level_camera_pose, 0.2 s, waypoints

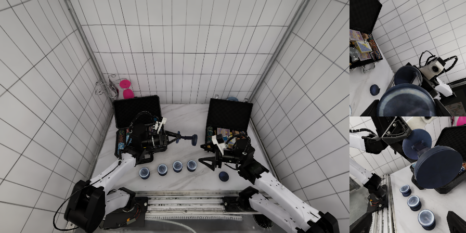R 137 639 302, -97 15 20, 25 34 91, 92. L 14 602 369, 98 4 18, 12 -90 -42, 61. Camera 892, 0 77 64, 100 0 0
R534660325403515520525534591092 L503650342598504518512410458061

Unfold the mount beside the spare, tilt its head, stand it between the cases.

R534669326413542526541532585092 L502662354592535516538416462020
